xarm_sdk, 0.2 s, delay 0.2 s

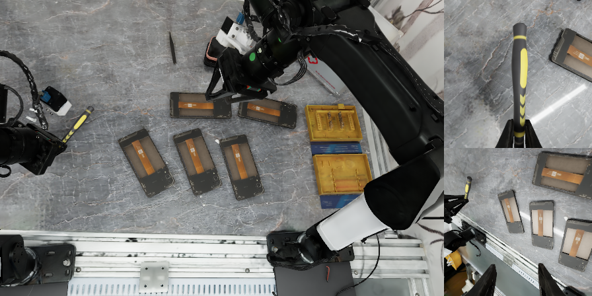R 274 -82 217, -11 51 -85, 16 -84 -53, 43. L 231 241 75, 35 -33 -88, -58 -81 7, 12. Camera -8 10 707, 34 -17 -93, -6 -99 15
right.set_servo_cartesian([273.5, -81.9, 217.1, -148.3, 0.6, 11.0])
right.set_gripper_position(391)
left.set_servo_cartesian([230.8, 240.8, 74.8, 175.3, -28.0, -33.4])
left.set_gripper_position(113)

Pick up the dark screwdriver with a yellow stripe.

right.set_gripper_position(380)
left.set_servo_cartesian([234.7, 175.3, 98.6, 167.7, -40.2, -42.8])
left.set_gripper_position(0)
